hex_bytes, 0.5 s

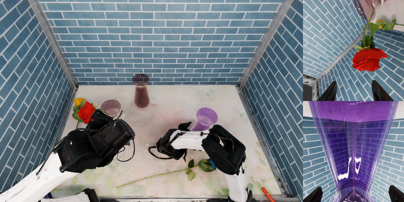R 230 752 438, 68 12 72, -73 1 69, 92. L -194 509 340, -36 34 87, -50 72 -48, 51. Camera 893, 0 77 64, 100 0 0

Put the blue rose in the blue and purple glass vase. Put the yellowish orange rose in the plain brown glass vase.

80F75A5086D1A6889F70651278B8466C87A13F6712
